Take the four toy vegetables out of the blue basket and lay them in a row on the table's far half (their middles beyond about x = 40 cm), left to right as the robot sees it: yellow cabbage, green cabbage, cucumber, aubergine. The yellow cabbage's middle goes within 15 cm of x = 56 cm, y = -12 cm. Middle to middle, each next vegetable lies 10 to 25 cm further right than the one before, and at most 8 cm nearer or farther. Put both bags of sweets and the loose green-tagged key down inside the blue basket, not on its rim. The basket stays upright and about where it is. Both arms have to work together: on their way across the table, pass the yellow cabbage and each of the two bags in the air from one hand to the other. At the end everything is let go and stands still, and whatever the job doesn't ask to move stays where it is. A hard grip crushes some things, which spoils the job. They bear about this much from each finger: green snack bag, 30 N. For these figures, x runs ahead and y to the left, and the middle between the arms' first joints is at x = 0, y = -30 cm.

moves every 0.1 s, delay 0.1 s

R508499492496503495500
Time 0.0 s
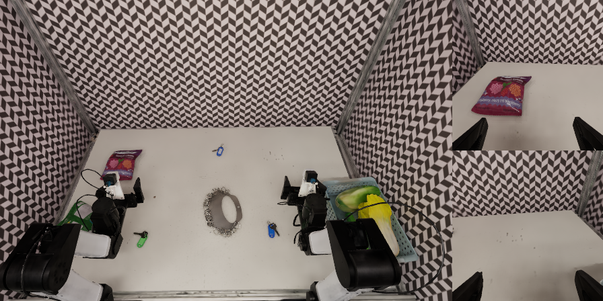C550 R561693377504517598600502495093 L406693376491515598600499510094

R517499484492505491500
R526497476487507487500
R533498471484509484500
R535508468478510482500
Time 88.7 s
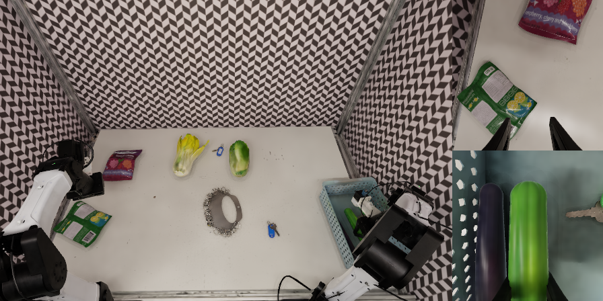C550 R606710336483597514596514525028 L386690360484594529595507530043

R489454515500502497490 L503501477492502513500
R482462519499504498490 L502501476492502514500
R477470523499505498490 L501501477492502514500
R475480526499506498490 L501501477493502515500
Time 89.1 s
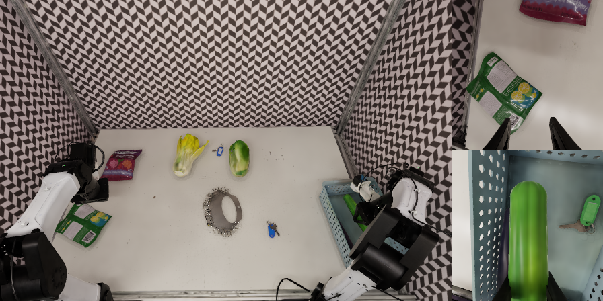C550 R602698343484598514596512526028 L388691356475594523595519525043

R476487528500507498490 L500501477493502515500
R477492530500508498490 L499500477493502515500
R478495533501508498490 L499499478494502515500
R480497536501509498490 L499499479494502516500
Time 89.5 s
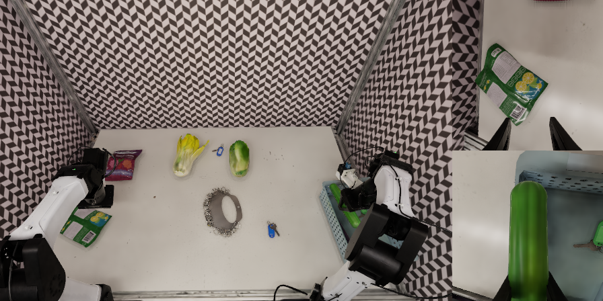C550 R591695351483598513596513524028 L390692351465592518593532519043

R481497538502509498490 L499499478495502516500
R481497541503509497490 L498499479495502516500
R481496542503508497490 L497499478496502516500
R481496542504508497490 L497498479496502516500
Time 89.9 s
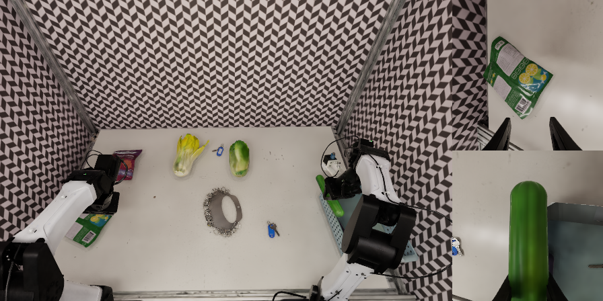C550 R581697361483598511597515521028 L391694347455588515589544513043

R481496542504508497490 L497498480496503517500
R480496541504508497490 L496498482497503517500
R480496542504508497490 L496499482497503517500
R479497542504508497490 L495499483498503517500
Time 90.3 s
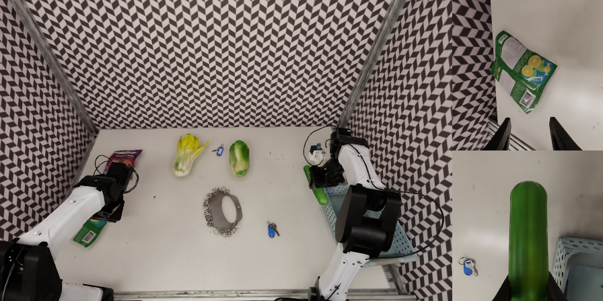C550 R572697372484598511597514517028 L393695342445582514583555507043

R479497542504508498490 L495499484498504517500
R479497542504507498490 L494498485499504517500
R479497542504507498490 L494498487499504517500
R478497540503507498490 L494499489500505517500
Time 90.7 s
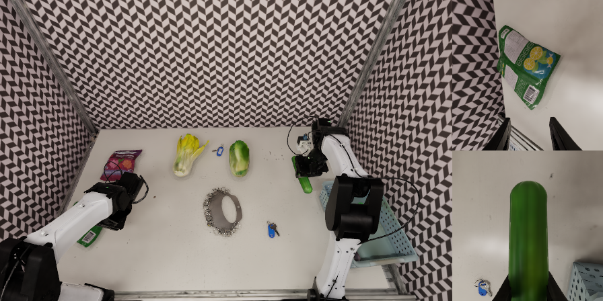C550 R562698384484598513598514514028 L393697338436575515576565500043

R478498538502507498490 L494499491500505517500
R479503537502507498490 L494501492501505517500
R480508535502507498490 L494501494501506517500
R481513533502507498490 L494503495501506518500
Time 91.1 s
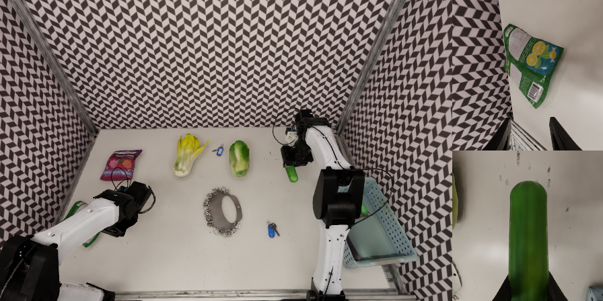C550 R553700396484598515598514511028 L393699336428567518568574495043

R483518533502507498490 L494505496501507518500
R484520532502507498490 L494505497501507518500
R487520529503506498490 L494504498502507517500
R492519524503505498490 L494503500502507517500
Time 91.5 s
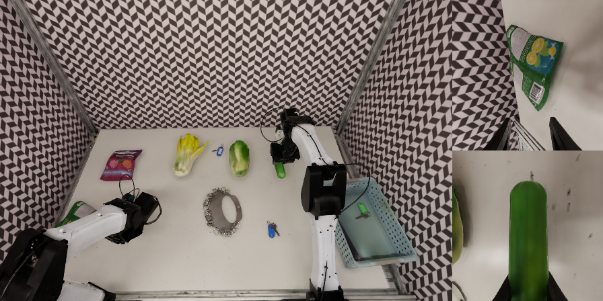C550 R545708404485598514599514506028 L392702334421558522557582490043

R496516520504505498490 L495503501503507517500
R499512520505504498490 L495503501503507516500
R501506519506503498490 L496500502503506513500
R502504517506502498490 L496498502503506512500
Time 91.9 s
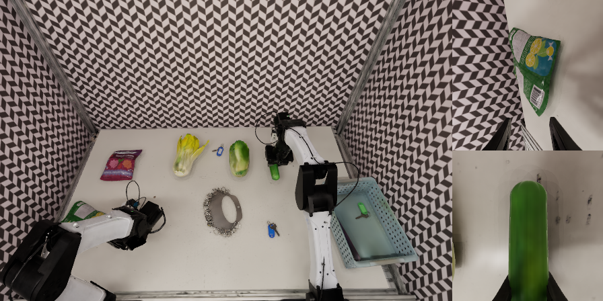C550 R542715407486598512599514503028 L391706334417548527547588487043

R502504515506502498490 L496497503503505511500
R503505514506502498490 L497499501501506511500
R503507513505501498490 L497499500500505511500
R503510510504501498490 L497499500500505510500
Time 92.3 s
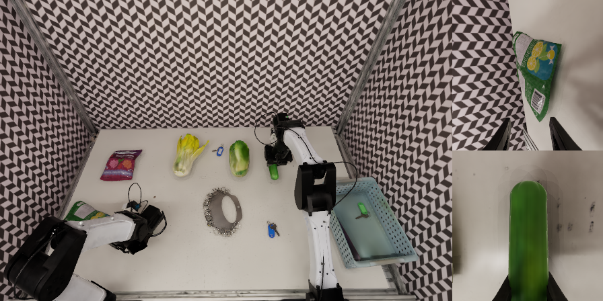C550 R542716408486598513599514502028 L391707335415543531541590488043

R503512509503501498490 L497499500500505510500
R503511508503501498490 L497498500500505509500
R503508508503501498490 L498496500499504508500
R503505508503501498490 L498495500499503507500
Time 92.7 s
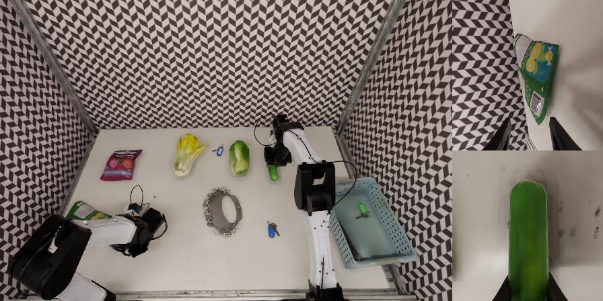C550 R542719408486598514599514502028 L391708335415540534538592488043

R503503507503501498490 L498495499499503507500
R503503507503501498490 L498495498499503507500
R503503507503501498490 L498495498499502507500
R503503506502501498490 L498496498499502506500
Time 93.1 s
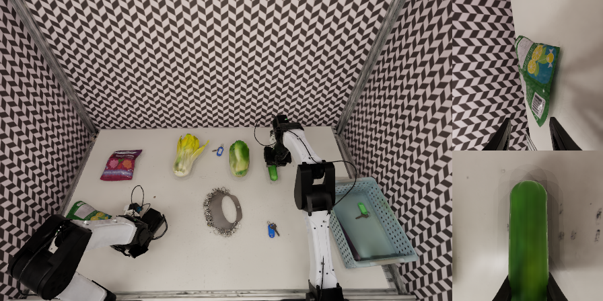C550 R542719409486598515599514502028 L391708335414538535536593488043

R502502504 L498497498499501504500
R501502502 L498497498
L499499498
hold
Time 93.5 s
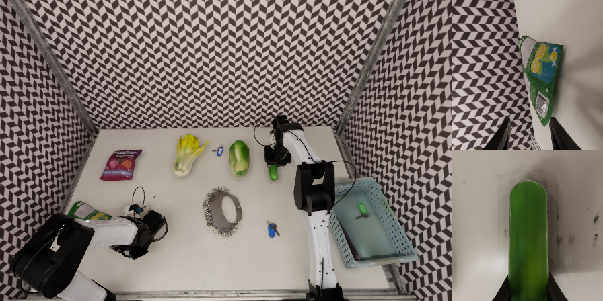C550 R542720410487598516599513502028 L390707335413534536531594487043

hold
hold
hold
hold
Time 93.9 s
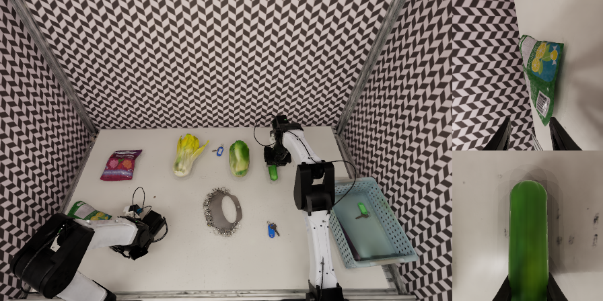C550 R542720410487598516599513502028 L390707335413534536531594486043

hold
hold
hold
hold
R500499500500500500514 L493509502500499499500
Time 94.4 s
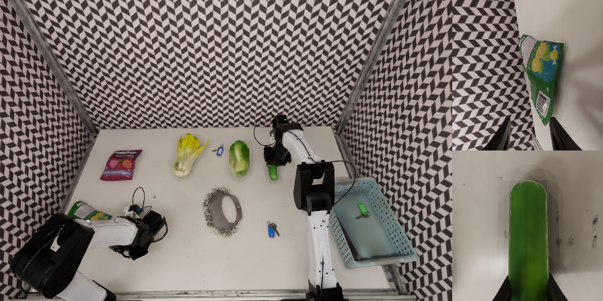C550 R542720410487598516599513502028 L390707335413534536531594486043

R500499500500500500512 L487515504
R500499500500500500509 L487516505500498499500
R500497500 L489515510
R500497500 L494513513503500498500
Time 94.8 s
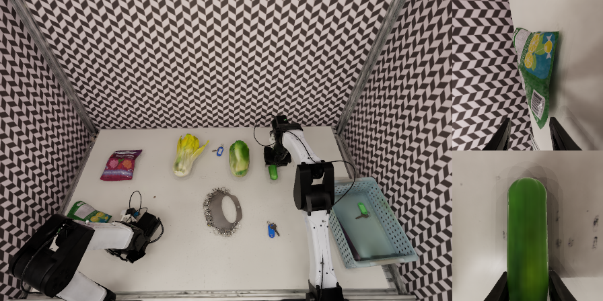C550 R542720410488598516599512502039 L386711333413534534531594485043

R500497500 L495514510
R500497500 L496513508
R500497500 L498512509
R500498500 L498511507
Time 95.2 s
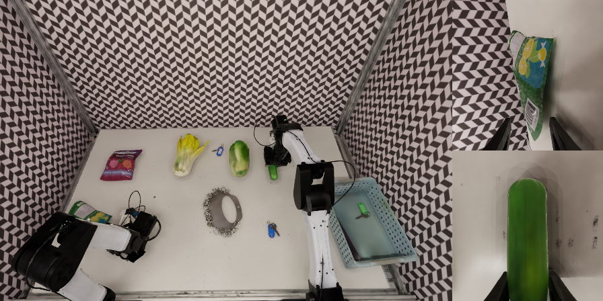C550 R542720410488598516599512502039 L385714335413534535531594486043

R500498500 L498511506
R500498500 L497513505
R500498500 L497516503
R500498500 L498516502498499497500
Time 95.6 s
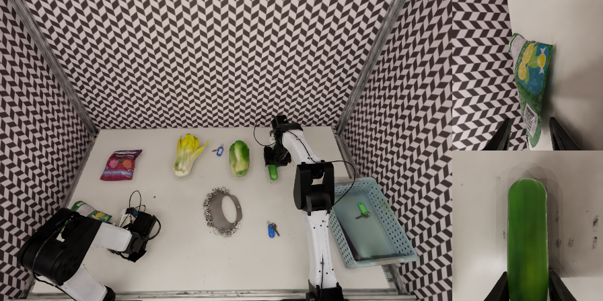C550 R542720410488598516599512502039 L384715336412531536528595488043

L500516501497499495500
R500498500 L500517500496499494500
R500498500 L500518499496500493500
L500518499496500493500
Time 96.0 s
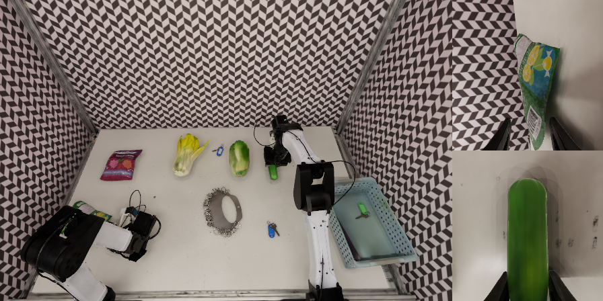C550 R542720410488598516599512502039 L384714337411527536525596490043

L500518499496500493500
L500518499496500493500
L500518499495500493500
L500518498496500493500
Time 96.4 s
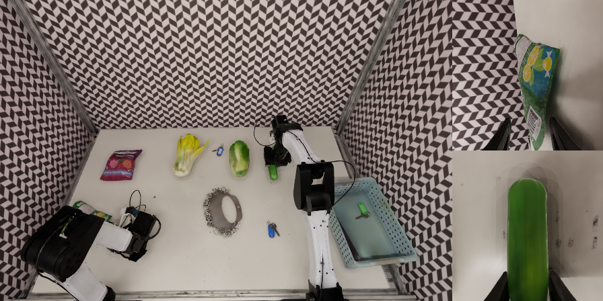C550 R542720410488598516599512502039 L384714337411527536525596490043

L500518498496500493500
L500518498496500493500
L500518498496499493500
L500518498495499493500
L500518498496499493500
R502484497 L500517499496500492500
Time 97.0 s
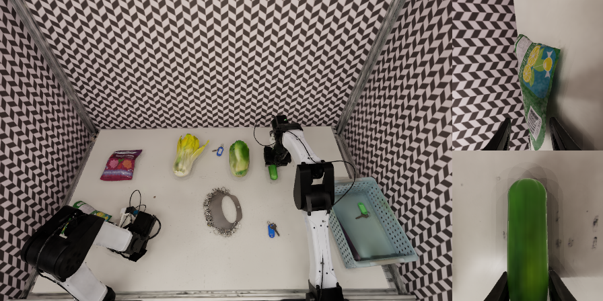C550 R542720410488598516599512502039 L384714337411527536525596490043

R504469495 L500516499496500492500
R505460495 L500515499496500493500
R504447496503499500500 L500515498495500493500
R504442495503498499500 L500514498495500493500
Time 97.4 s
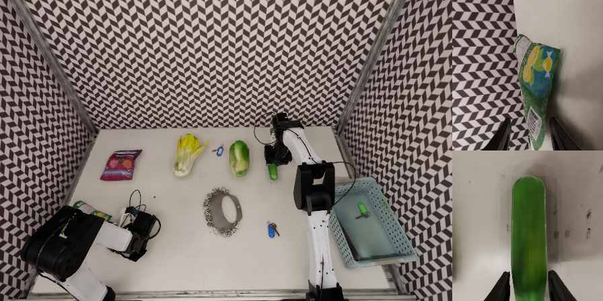C550 R542715410488598515599512502039 L384714337411527536525596490043

R504442493502498498500 L500513499496500493500
R504460493 L500513499496500493500
R511473480498497498500 L500512499496500493500
R517486467495497497500 L500511499496500493500
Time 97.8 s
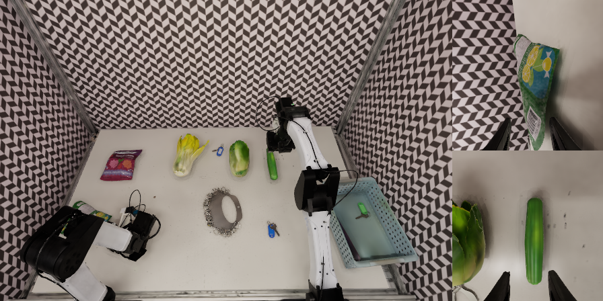C550 R542697411487597522599512503039 L384714337411528536526596490043

R521484463496496496500 L500510499496500493500
R525479467502497497500 L500509499496500494500
R526482469505497497500 L500507499497500495500
R527491467504496497500 L500505500497500495500
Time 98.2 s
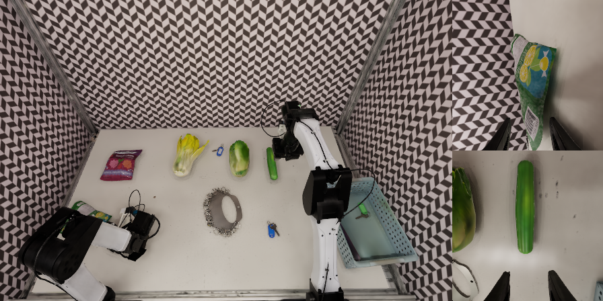C550 R548694397490598515599510505039 L384715337412530536528595489043

R519496483504497498500 L500505500497500496500
R519498485504496498500 L500504500498500496500
R520499481504496498500 L499503501498500496500
R524500469503496498500 L499502501498500496500
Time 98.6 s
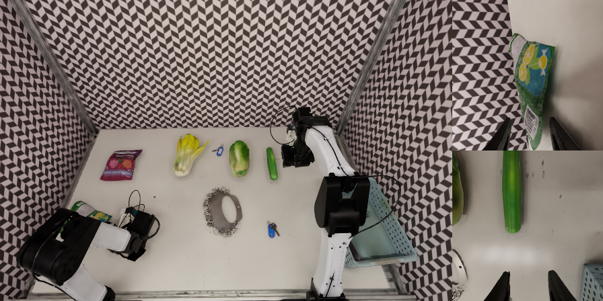C550 R555693387491598516599508507039 L384715337412532535529595487043

R519495479504497498500 L499502501499499497500
R519494481505497498500 L498503502
R519498479504496498500 L496503503
R523503468502496498500 L496502504
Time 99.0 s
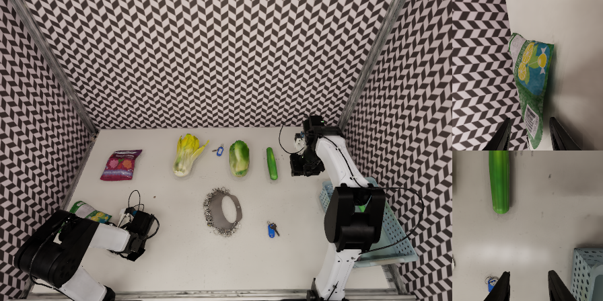C550 R560691379493598518599506508039 L384715336412533535530594486043

R519501477502497498500 L496502504
R518500478503496498500 L496503505
R518502477503496498500 L494503506
R523506467502496498500 L492503507501500497500
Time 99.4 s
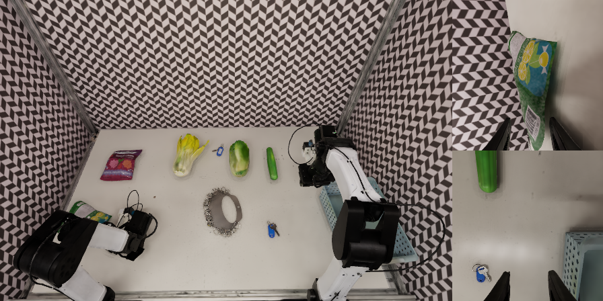C550 R566692369494598519599504510039 L382715336412533534529594486043

R518503477501497498500 L495503507501501497500
R517503478502496498500 L495503508501501496500
R517505476502495498500 L495503509501502496500
R521509465501495498500 L492503510501501496500
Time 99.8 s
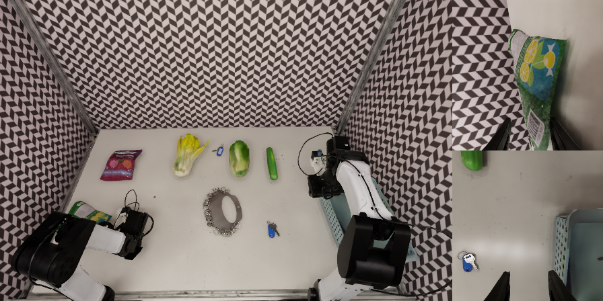C550 R572693360496598520599502511039 L380715337411532533529595486043

R517505475501496499500 L495503509501501496500
R515505477501495499500 L495503510501502496500
R515508475501494499500 L495503510501502497500
R519512466500495500500 L493502510501502497500
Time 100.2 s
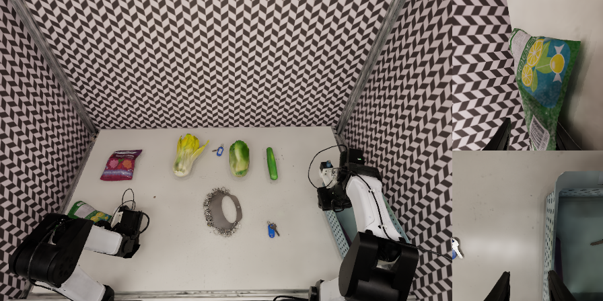C550 R578694350498598521599499512039 L378715337411533533530594486043

R513508475501495500500 L495502510501502497500
R512507477501494500500 L495502510501502497500
R512509475501494500500 L494502510501502497500
R514511470501494501500 L493502510502502497500
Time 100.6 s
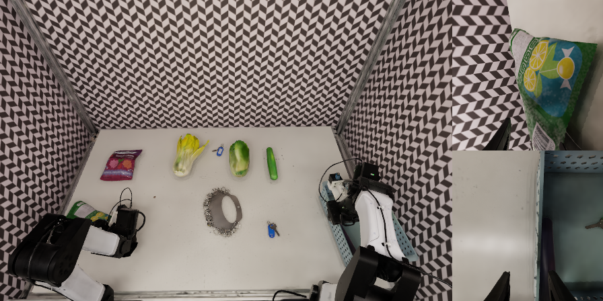C550 R584697341500598521599497513039 L376715338412533533530594485043

R513508475501495501500 L494502510502502497500
R509506482501494501500 L497502509502502498500
R506506485501493501500 L499502509502502498500
R504507486501494502500 L499502507502501498500
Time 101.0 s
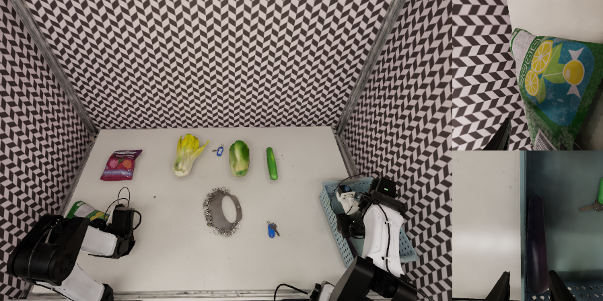C550 R590698332502598522599495514039 L374715339412534533531594485043

R503506488501495502500 L499502507502501498500
R502505491501495502500 L499503506502501498500
R501505492501496502500 L500502506
R501505493501496502500 L500502504
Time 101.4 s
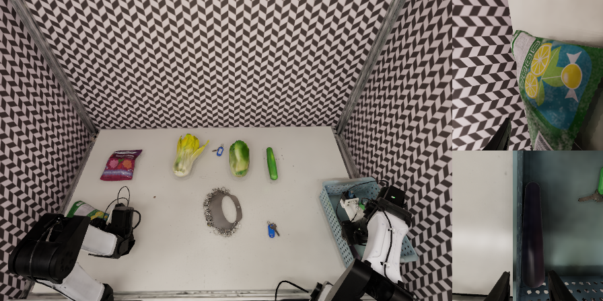C550 R592700328502597522599494516039 L374715340412534534531594486043

R501504493501497502500 L501502503
R501504494501497502500 L501502502
R500504495501497502500 L501502501
R499504497500497502500 L501502501
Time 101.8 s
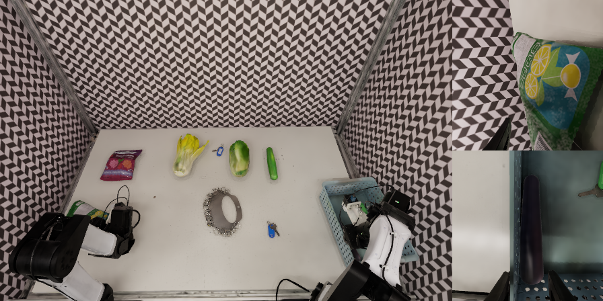C550 R593700326502597523598494517039 L374715340412534534531594487043

R499503498500498502500 L501502501
R498503499 L501502500
R498503499
R498503499
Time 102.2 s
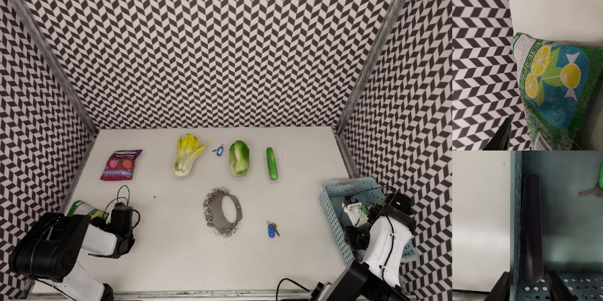C550 R594700325502597523598494518039 L374715341412534534531594487043

R498503499
R498502500
R498502500
R498502500
R499502500
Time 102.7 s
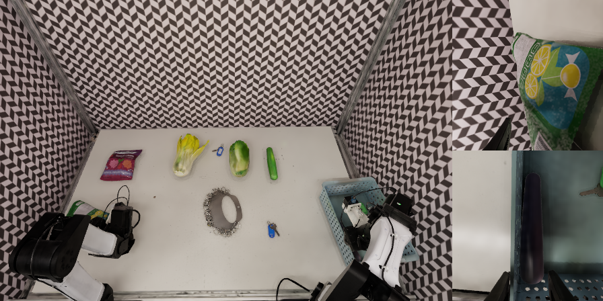C550 R593701325501597523598495519039 L374715341412534534531594487043

hold
hold
hold
hold
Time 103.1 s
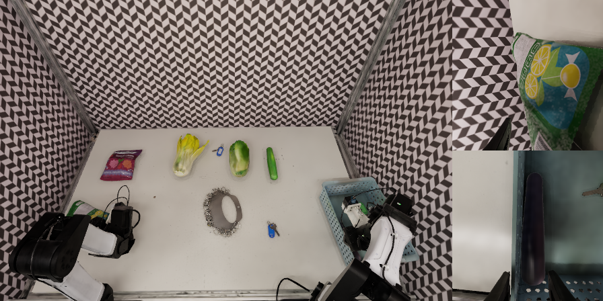C550 R593701325500597523598496519039 L374715341412534534531594487043

hold
R507497500497500506509 L500501500499500500495
R514493499494500512509 L500501500499500500495
R518499500492499517505 L500500500500500500493
R516505502493498519500 L500499500500500500493
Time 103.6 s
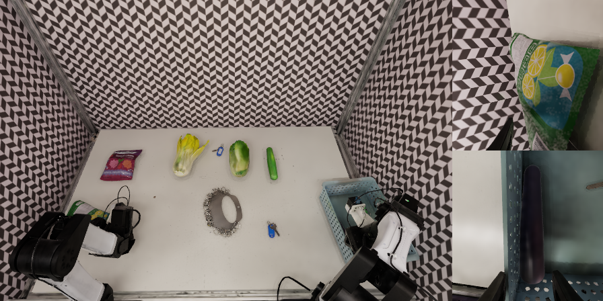C550 R595702324490598518598507517047 L374716341413535534532594486037

R514514501494497515500 L500498500501500500493
R515518502496497510500 L499497500501499501493
R513522504498497504500 L499497500501499501493
R513524506500497500500 L499497500501499501493
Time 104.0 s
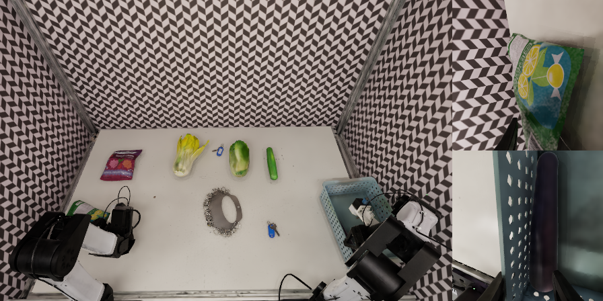C550 R594706324464593510593534515048 L374716341413535534532594485027

R513523507502497497500 L499497500501499501493
R515519507503497494500 L499497500501499501493
R515520507502497494500 L499497499501499501493
R514523507502497494500 L499497499502499501493
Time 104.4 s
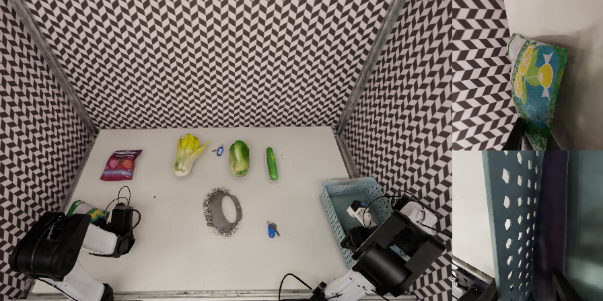C550 R593709324459591509591540515048 L374716341413535534532593485018

R513526507502497495500 L499497499502499501493
R512528507502497495500 L499497499502499501494
R511531508502497496500 L499497500502499500495
R510533508502497496500 L499498500
